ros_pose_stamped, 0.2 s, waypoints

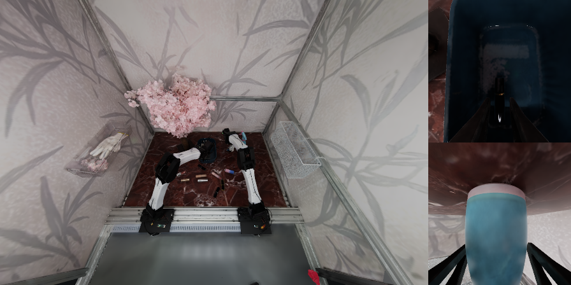R 535 -302 81, 30 -77 -57, 93 36 0, 92. L 435 29 44, 52 2 -85, 3 -100 -1, 31. Camera -131 -36 899, 64 -2 -77, -1 -100 2
right_pose: {position: {x: 0.5349, y: -0.3019, z: 0.0811}, orientation: {x: 0.500, y: 0.731, z: -0.261, w: 0.384}}
right_gripper: {position: 0.0923}
left_pose: {position: {x: 0.4346, y: 0.0286, z: 0.0442}, orientation: {x: -0.963, y: -0.013, z: -0.270, w: 0.008}}
left_gripper: {position: 0.0314}

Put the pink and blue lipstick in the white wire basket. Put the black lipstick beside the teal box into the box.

right_pose: {position: {x: 0.5322, y: -0.2998, z: 0.0784}, orientation: {x: 0.499, y: 0.734, z: -0.263, w: 0.379}}
left_pose: {position: {x: 0.4345, y: 0.0287, z: 0.0441}, orientation: {x: -0.963, y: -0.012, z: -0.270, w: 0.008}}
left_gripper: {position: 0.0317}
